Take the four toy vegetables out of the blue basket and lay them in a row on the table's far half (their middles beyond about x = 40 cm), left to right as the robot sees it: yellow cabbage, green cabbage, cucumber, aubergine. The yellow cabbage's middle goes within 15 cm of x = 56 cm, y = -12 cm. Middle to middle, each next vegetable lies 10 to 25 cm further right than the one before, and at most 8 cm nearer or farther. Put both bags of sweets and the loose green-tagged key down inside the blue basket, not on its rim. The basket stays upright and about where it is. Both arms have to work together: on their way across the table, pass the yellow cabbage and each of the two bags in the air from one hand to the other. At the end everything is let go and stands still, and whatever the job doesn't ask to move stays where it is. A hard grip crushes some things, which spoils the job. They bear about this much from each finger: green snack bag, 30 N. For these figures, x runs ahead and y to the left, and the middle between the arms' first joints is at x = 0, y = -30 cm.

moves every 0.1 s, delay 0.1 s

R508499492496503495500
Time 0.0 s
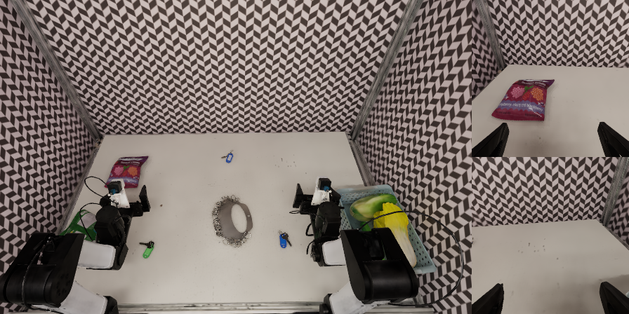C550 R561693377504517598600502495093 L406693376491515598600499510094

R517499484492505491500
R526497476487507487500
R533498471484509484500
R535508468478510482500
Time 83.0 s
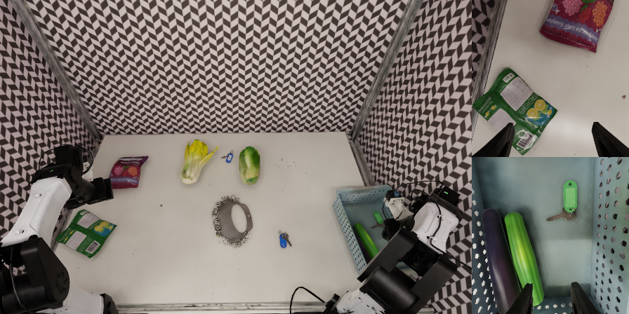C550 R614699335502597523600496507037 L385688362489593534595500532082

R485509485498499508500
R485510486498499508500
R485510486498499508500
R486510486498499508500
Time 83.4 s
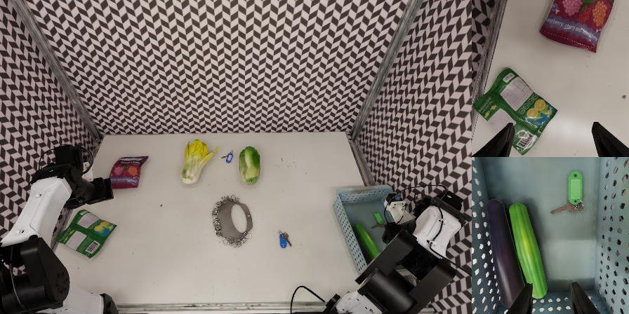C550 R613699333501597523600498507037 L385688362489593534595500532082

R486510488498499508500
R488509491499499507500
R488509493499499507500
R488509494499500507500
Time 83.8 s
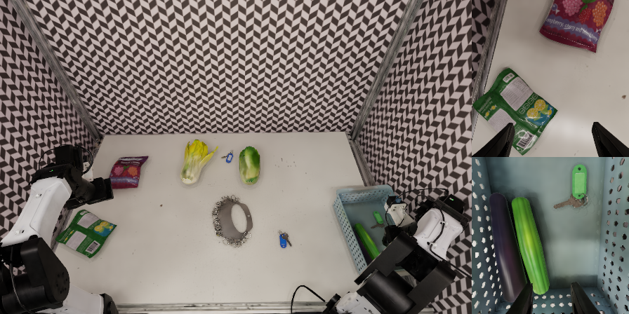C550 R612699331499597522600499508037 L385688362489593534595500532082

R488509494499500507500
R489509494499500506500
R491508495499500505500
R494505498499500503500
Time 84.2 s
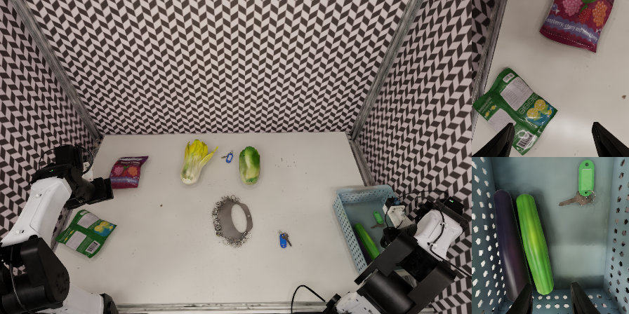C550 R611701330496597522600503508037 L385688362489593534595500532082

R497502500
hold
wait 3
R497508503497494502509
R495515506495488502509
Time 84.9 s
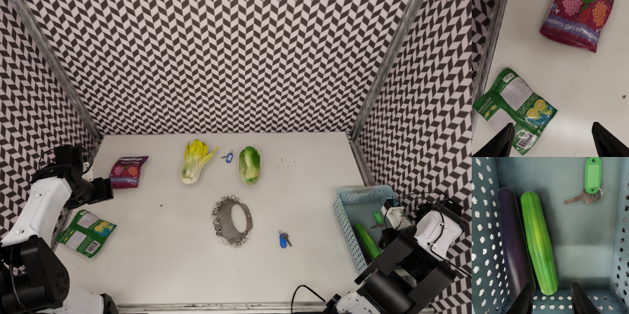C550 R610701329494597522600504508039 L385688362489593534595500532082

R494520507494485503505
R495521508495485502500
R498521506497489501500
R501521506499493500500
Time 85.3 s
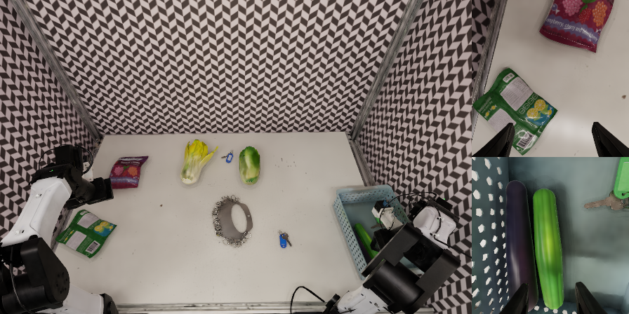C550 R607707331486598516598511519045 L385688362489593534595500532082

R501522505499496500500
R501516504
R501514505
R502512505500499500500
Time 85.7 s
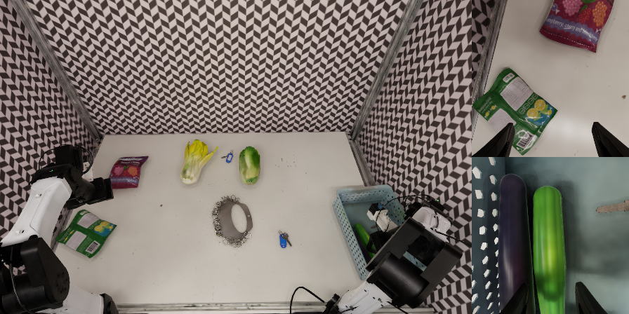C550 R606713331484598514597512523045 L385688362489593534595500532082

R501513504
R500514504
R499513504
R499513504501499501500
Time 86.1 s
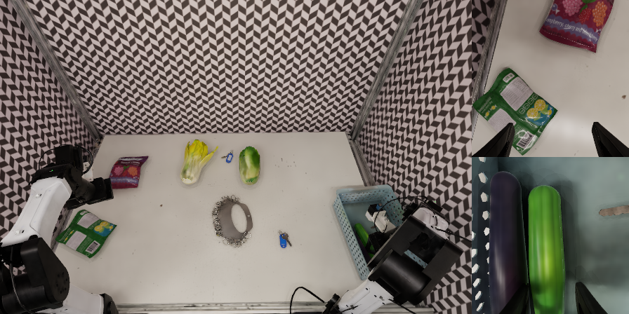C550 R606715332484598514596513523045 L385688362489593534595500532082

R500512504
R500509504
R501506503
R501504503
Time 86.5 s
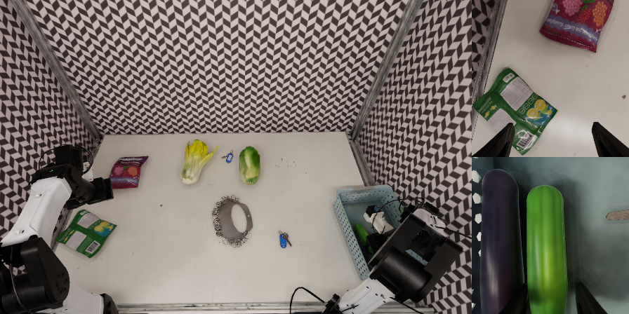C550 R605718332483598514596513524045 L385688362489593534595500532082

R500504502
R500504502
R500504501
R500503501
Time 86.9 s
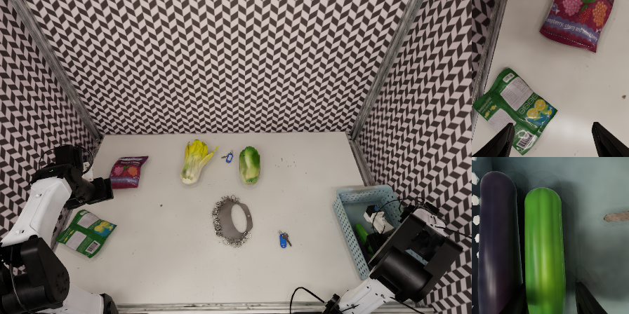C550 R606718333483598514596513524045 L385688362489593534595500532082

R499502501
hold
hold
hold
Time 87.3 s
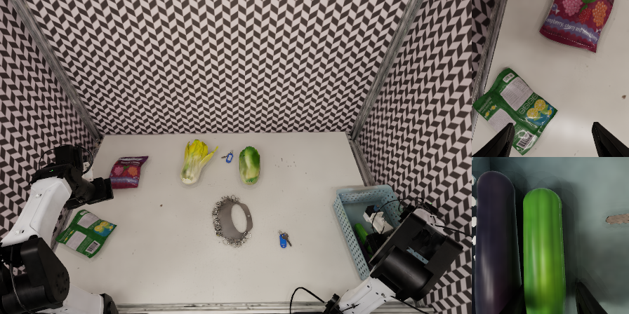C550 R606719333483598514596513524045 L385688362489593534595500532082

hold
hold
R500500500499500500470
R500499500499500500470
R500499500499500500483
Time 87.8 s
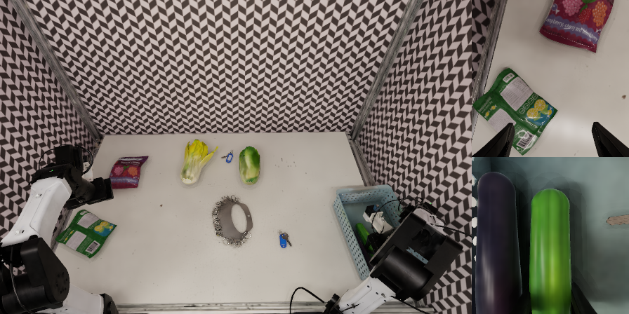C550 R605719333483598514596513524031 L385688362489593534595500532082

R500499499500500500487
R501499499500500500488
R500499499499500500488
R501484501 L501501495498500503461
R503469503500501499490 L503503490495501506461
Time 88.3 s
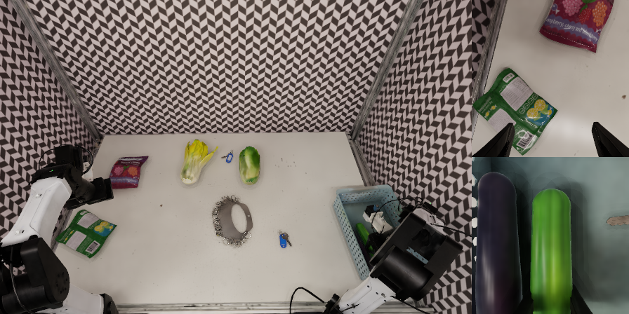C550 R605719333483597514596514524028 L385688362489593534595500532073

R504462505 L504504487494501507479
R503455508501500497490 L505505483492502509500
R498451508500500497490 L505505480491502511500
R496448509500501496490 L504503478491502512500
